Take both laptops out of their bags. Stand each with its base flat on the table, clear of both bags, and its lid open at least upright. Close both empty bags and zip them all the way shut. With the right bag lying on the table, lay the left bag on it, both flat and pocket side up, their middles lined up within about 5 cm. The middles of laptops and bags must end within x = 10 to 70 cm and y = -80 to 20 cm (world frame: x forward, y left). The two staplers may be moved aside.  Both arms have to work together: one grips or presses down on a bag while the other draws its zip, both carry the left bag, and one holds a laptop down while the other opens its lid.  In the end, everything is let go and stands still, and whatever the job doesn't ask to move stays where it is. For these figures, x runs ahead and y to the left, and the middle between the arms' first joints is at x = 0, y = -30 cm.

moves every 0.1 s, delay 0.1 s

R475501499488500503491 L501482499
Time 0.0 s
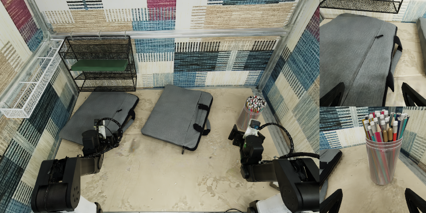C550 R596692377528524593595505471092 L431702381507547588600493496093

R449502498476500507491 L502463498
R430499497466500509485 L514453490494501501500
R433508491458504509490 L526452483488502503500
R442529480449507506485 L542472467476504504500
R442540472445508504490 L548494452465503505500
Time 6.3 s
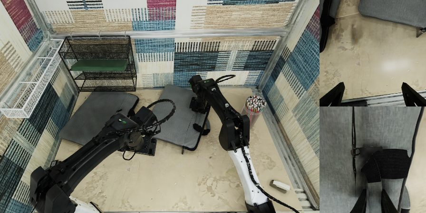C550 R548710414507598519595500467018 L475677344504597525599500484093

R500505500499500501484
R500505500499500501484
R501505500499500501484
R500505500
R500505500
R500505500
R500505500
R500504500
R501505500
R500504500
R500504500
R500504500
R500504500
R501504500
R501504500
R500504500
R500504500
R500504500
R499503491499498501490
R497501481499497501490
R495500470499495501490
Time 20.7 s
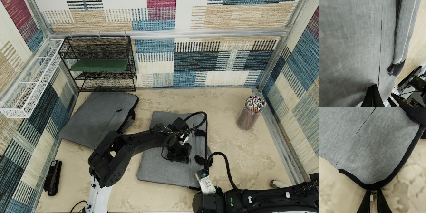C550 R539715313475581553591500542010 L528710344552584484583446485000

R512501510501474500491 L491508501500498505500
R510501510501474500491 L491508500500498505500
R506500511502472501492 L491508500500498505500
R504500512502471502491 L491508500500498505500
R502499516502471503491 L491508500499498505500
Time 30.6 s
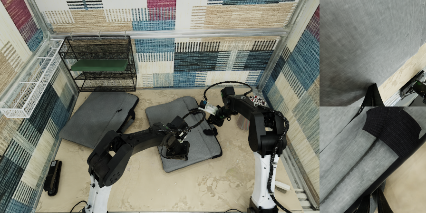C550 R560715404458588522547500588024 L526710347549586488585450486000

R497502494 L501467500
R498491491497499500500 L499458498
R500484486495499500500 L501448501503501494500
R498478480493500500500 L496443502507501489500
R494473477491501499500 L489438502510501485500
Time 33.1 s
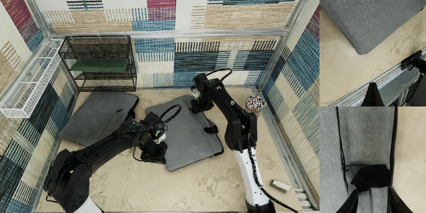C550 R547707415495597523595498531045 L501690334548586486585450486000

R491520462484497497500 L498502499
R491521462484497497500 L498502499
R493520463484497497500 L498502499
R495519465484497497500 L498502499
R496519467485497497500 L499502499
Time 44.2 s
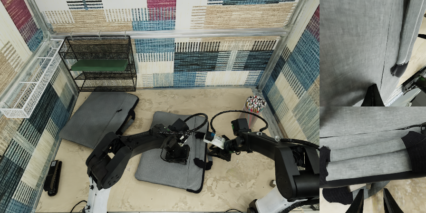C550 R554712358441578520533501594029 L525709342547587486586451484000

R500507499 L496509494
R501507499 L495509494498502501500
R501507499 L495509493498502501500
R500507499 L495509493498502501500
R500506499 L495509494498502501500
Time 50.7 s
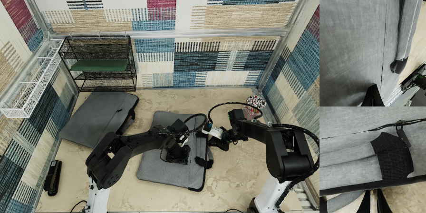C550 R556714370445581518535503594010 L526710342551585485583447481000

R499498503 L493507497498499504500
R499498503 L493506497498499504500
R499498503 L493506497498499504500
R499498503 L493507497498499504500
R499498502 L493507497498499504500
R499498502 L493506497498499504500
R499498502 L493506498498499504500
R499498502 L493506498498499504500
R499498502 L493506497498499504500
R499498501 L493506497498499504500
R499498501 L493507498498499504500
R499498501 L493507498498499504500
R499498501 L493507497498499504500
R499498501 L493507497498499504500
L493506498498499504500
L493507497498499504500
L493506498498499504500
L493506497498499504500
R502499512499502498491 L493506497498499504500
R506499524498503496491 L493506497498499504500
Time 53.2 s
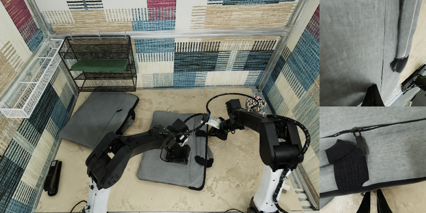C550 R558714387452585520538500593010 L526710342550585486583448481000

R514501527494514494492 L493507495497499503500
R514502524494516494492 L493507495497499503500
R514502523493517495492 L493507496497499503500
R511502514494513496492 L493507496497499503500
R508502503494509497492 L493507497497499503500
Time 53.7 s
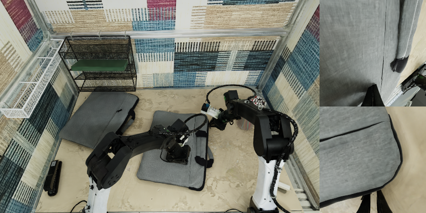C550 R562714400460588525551499586010 L526710342550585485583448481000

R506503494495506498492 L493507497497499503500
R503503492495504498492 L493507498498499503500
R502503492495503499492 L492507499498498503500
R502503492495502499492 L492507499498498503500
R501502492495502499492 L493507499498498503500
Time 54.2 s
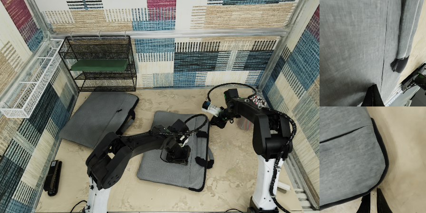C550 R563714401461589525554499584010 L526710341550585484583447481000

R501502492496502499492 L492507500498499503500
R500502492496501500492 L492507500498498503500
R499502492497500500492 L492507500499498503500
R499502493497500500492 L493507500499498503500
R499502493497500500491 L492507501499498503500
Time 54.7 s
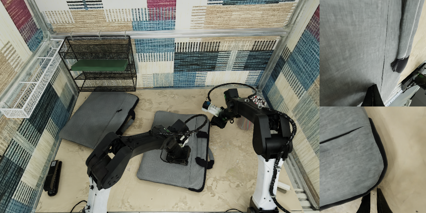C550 R563714400463589525555500583010 L526710341550585484583447481000

R499502493 L493507501499498503500
R499502493 L493507501499498503500
R499502493 L493507501499498503500
R499502494 L493507501499498503500
R499502495 L492507501499498503500
R499501495 L493507501499498503500
R500501496 L493507501499498503500
R500501496 L493507501499498503500
R499501496 L493507501499498503500
R499501496 L493507501499498503500
R499501497 L493506501499498503500
R499501497 L493507501499498503500
R499501498 L493506502499498503500
R499501498 L493506502499498503500
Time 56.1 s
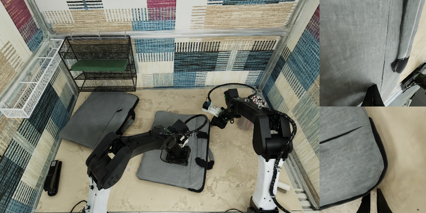C550 R564714400463590524555500583010 L526710341550585484583448481000

R498501498 L493507502499498503500
R499501498 L493506502499498503500
R499501498 L493506502499498503500
L493506502499498503500
L493506502499498503500
L493507502499498503500
L493506502499498503500
R499501500500500501520 L497500501499498503500
R499501500500500501520 L500494500499498503500
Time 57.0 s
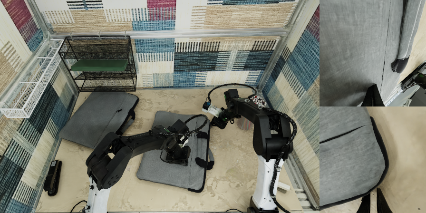C550 R564714399463590523555501583013 L526710340550585483583448481000

R499501501500500501515 L500485501499498503500
R498501505 L501476501
R500487505 L503466504
R502471504 L508457507503499495500
R504458501 L514458511505499491500
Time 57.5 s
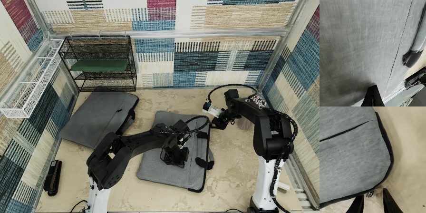C550 R564713397464591520556504583028 L520709337538590478590459485000

R505447500504499501500 L520461515507499488500
R506454478498505505505 L522464516508499486500
R506466456492512509505 L524463517508499485500
R505480434485518514508 L535463533519498493515
R503488424481521516505 L545463549530496501515
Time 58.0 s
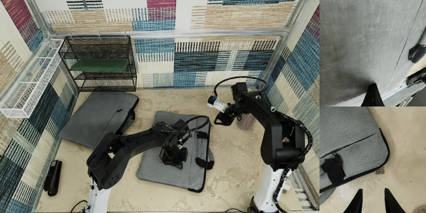C550 R566697389461589523561506579034 L519708337535591478591462486002

R501493436480523520505 L552468560538494509526
R499495450479524523500 L544484560539492516516
R498499468478524527500 L533494560538489521523
R497502478476524530500 L527493563539487523516
R495502484476523532500 L516487550530489515508
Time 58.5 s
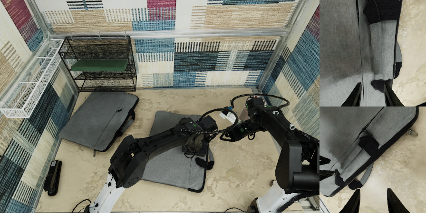C550 R568694365443581515575544549039 L539703355513597521597492476044

R494502486476523534500 L505483533520492506500
R494504487475522535500 L495482519511494501500
R494506488474522536500 L501481516508496496500
R495505490475523536500 L507481515507497493500
R495503490475523536500 L509481515506497492500
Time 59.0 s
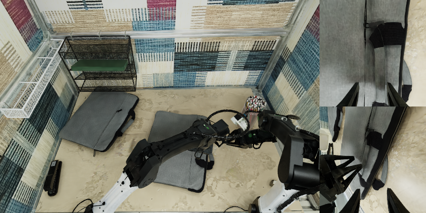C550 R568695358420558516559580509039 L538704359500594534598507480045

R496501496483516526500 L510482513505498492500
R497499503491509517500 L510483511505498492500
R498499507497504509500 L508486507504499494500
R500501506499502506500 L505490503502500496500
R500503505499502504500 L503491500
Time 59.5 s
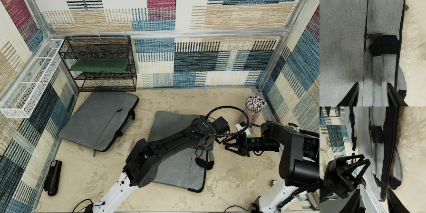C550 R567695356412544520542590490039 L540702363504592538598503483045

R501504504499501503500 L502492499
R501504503 L501494499
R501502502 L501497499
hold
L500501498
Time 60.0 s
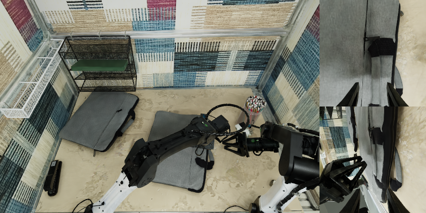C550 R567696357411541521539591488039 L541699363506592539598501483045

L500502498
L499503498
L499503498
L499503499
L499503498
L499502498
L499502498
L499502499
L499502499
L501508496
L502514494
L502513495
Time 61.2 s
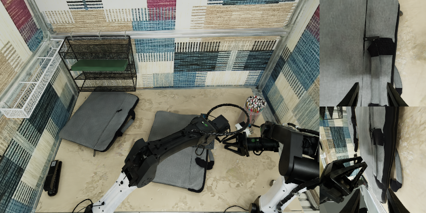C550 R567695357411541521540591489039 L541700363506592538598501482045

L503508497
L506510499
L505518499
L504520499
L505516499
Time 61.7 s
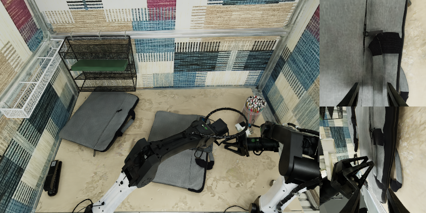C550 R567695357411541521540591489039 L539707362503593537598504482045

L507509501502500497500
L507510500502500497500
L505507500
L505504500
L504502499
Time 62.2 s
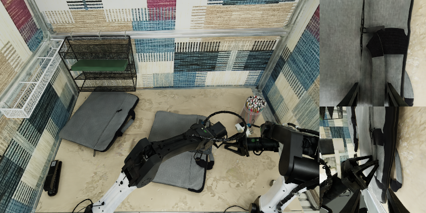C550 R567695357411541521540591489039 L540709362505592538598502482045

L503502499
L503502498501500499460
L503502498501500499460
L501502498500500500477
L498502499500499502484
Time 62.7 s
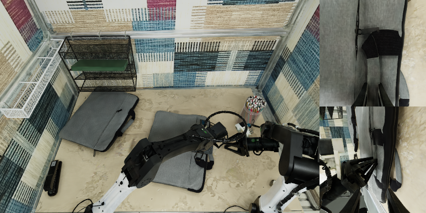C550 R567695357411541521540591489039 L542709362507592539598500482018

L498502499500499502484
L498502499500500502484
L498502499
L498502499
L498502499
hold
L498492500
L498483500
L496471501
L494463502
L490456502
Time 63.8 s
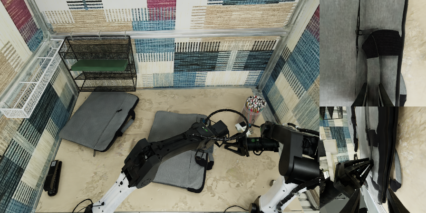C550 R567695357411541521540591489039 L541704362506592539598502482018

L487449503
L481441504
L476436505
L472438505
L469438506
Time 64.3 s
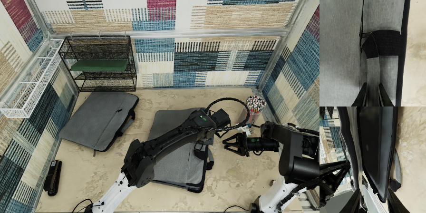C550 R567696357411541521540591489039 L536685363505592540598503482018

L467443506500501497490
L466446507501501496490
L477465505502501497490
L485476505502501498490
L490484504
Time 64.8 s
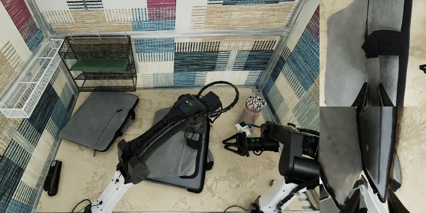C550 R567696357411541521540591489039 L528670365507592539598500482018

L493489504
L495489504
L495489504
L496489504
L496491503
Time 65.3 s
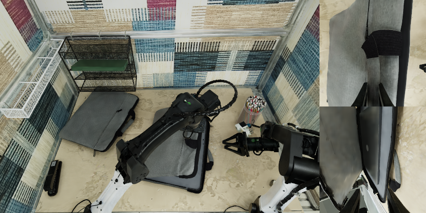C550 R567696357411541521540591489039 L527669365507592539598500482018

L498493503
L500496502
L502499502
L503500502
L503500502
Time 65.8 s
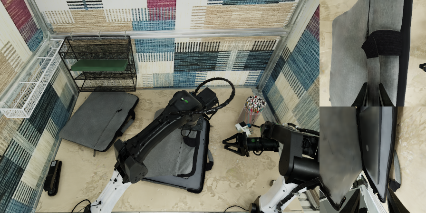C550 R567696357411541521540591489039 L525667365508592540598499482018

L503500502
L503500502
L503500502
L503500502
L502500502
L502500502
L502500502
R486506500500500500508 L502500502
R472511500500501500508 L502500502
R473510500501501500505 L502500502
R468507503503501500508 L502500502
R468506511505502500508 L502500502
R474505509505502500500 L502500502
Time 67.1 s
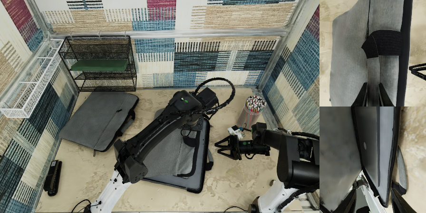C550 R557701355411542519540591485054 L525667365508591540598500482018

R473505511504502500508 L502500501
R475503515505503499508 L502500501
R472504515506503499511 L502500502
R469504514506502499507 L501500502
R475504516506503499507 L501500502
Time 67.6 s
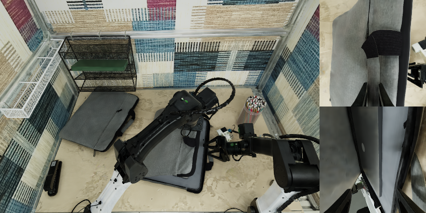C550 R545705356411543518541590484069 L525667365508591540598500481018

R479505516506503499500 L502500501
R485509513504503500500 L502500501
R489512508503502500500
R491512506504502500500
R491511505504501500500
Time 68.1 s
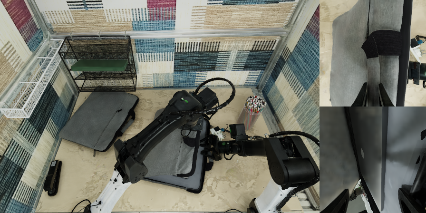C550 R540709360412543520541590484072 L525667365508591540598500481018

R492508504504500500500
R495508502
R491508501
R486508501
R482508502
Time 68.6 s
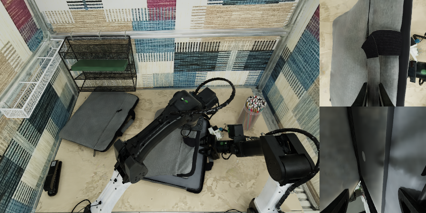C550 R537709362411541521539591488072 L525667365508591540598500481018

R481508503
R481508505500502498500
R481508506500503498500
R481508506500503498500
R481508506500503497500
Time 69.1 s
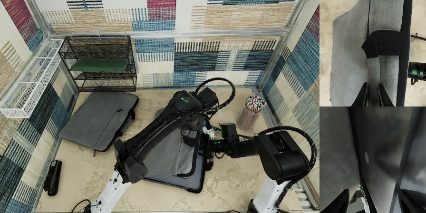C550 R531708363411540520539591489072 L525667365508591540598500481018

R482507505500502497500
R484508503500502497500
R487508502 L502501499
R487508502 L502501499
R486507502 L502501499
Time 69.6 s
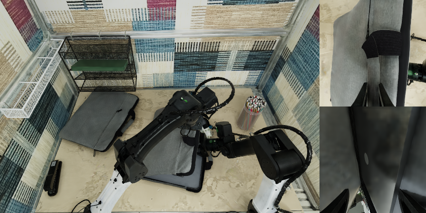C550 R527709365412542522540591488072 L525667366507591541598501482018

R485507501 L503501498
R484507501 L504500498
R483507500 L504500497
R483507500 L505499496
R482507498 L506499496499501497490
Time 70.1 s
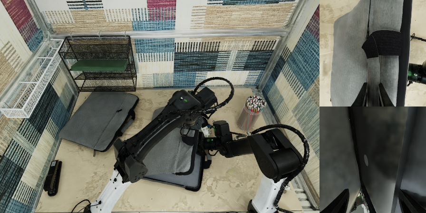C550 R524709367413543523541590488072 L524667367505591541598503483018

R482507497 L505498495499501497490
R481507497 L505498496499501497490
R483507496 L505495496499501497490
R485507494 L504493495499501496490
R486507494 L505493495499501496490
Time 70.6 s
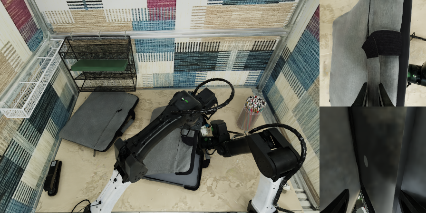C550 R523709368413543524541590488072 L523668368504591542598504483018

R486507494 L506494494499501496490
R486507494 L506494495499501496490
R486507494 L505494495499501496490
R487507494 L505494495499501496490
R487507493 L505494495499501496490
R486507493 L505494495499501496490
R486507494 L506494495499501496490
R487507494 L505495495499501496490
R487506494 L505494495499501496490
R487507493 L505495495499501496490
R487507493 L505494495499501496490
R487507494 L505495495499501496490
R486504494499498501500 L505494495499501496490
R485502494500498502500 L505495495499501496490
R485500494501498507485 L505494495499501496490
R485497494503497512485 L505495495499501496490
R483492494505497517481 L505495495499501496490
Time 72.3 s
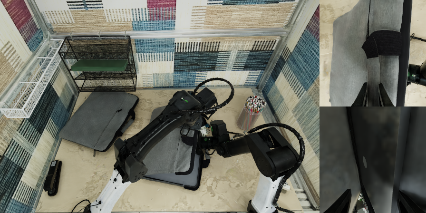C550 R522710368412541525539591486058 L523668368504591542599504483018

R482486494506496519488 L505494495499501496490
R482482494507496518486 L505495495499501497490
R481478495507495517492 L505495495500501497490
R483478495508495514500 L504495495500502497490
R484477495508495511500 L503495496
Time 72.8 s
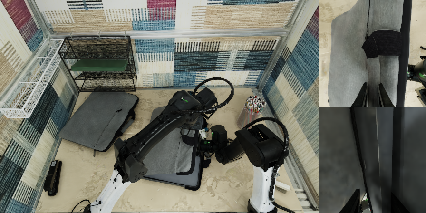C550 R520711368408529527526596486040 L525668367507591541599500484018

R486479494508495508500 L500496497
R487480494508495507500 L500497497
R487481494508495506500 L499499498
R487481494509495506500 L499499498
R489481495509495506500
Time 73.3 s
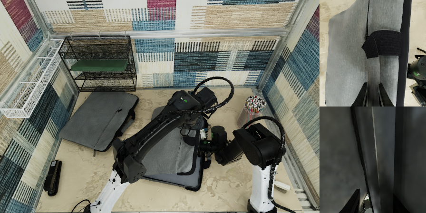C550 R519711367407527525523596485039 L525667366509591541598499482018

R492482499509497505500 L498501502
R495482502509498505500 L496503505
R495483503509498504500 L496503505
R495484503509498504500 L496503505
R496486502508498503500 L496503505
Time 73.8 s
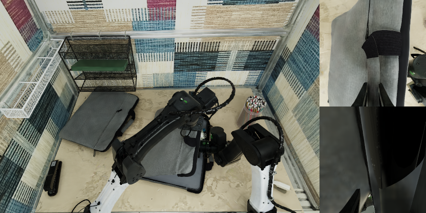C550 R518709366406524524521597487039 L526666365509591541598498482018

R497489502507499502500 L497503504
R498492501505499501500 L498503503
R499495501 L499503503
R499497501 L499503502
R499498501 L500503502
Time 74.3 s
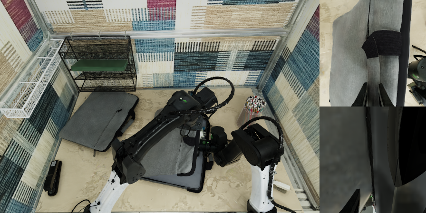C550 R517707367405521525519598492039 L525666366509591541598499482018

R500498501 L500503502
R500498501 L500503502
R500498501 L500503502
R500498501 L500503502
R500498501 L500503502
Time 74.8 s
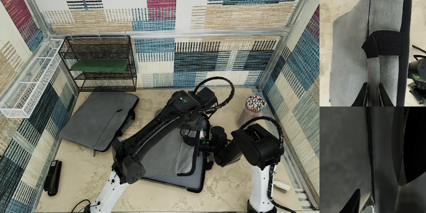C550 R517707367405521525520598493039 L525666366509591541598499482018

L500503502
L500503501
L501503501
L500503501
L500502501
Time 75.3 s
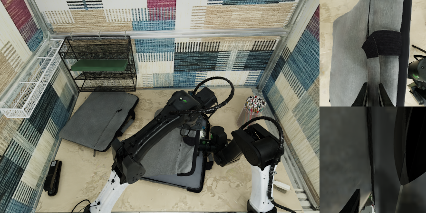C550 R517707367405521524520598493039 L525666366509591541598499482018

L501502501
L500502501
L500502501
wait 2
R502501499499500501461
R503504499499500501461
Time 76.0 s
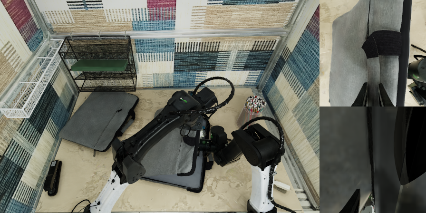C550 R517706367405521524520598493028 L525667366509591541598499482018

R503503499499500501484
R503503499499500501487
R503503499499500501486
R503503499499500501486
R503503499
R503503499
R503503499
R503503499
R502503499
R502503498
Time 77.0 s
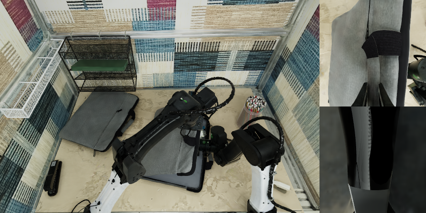C550 R517707367405521524520598493015 L526667366509591541598499481018

R501502498
R501501498
hold
hold
hold
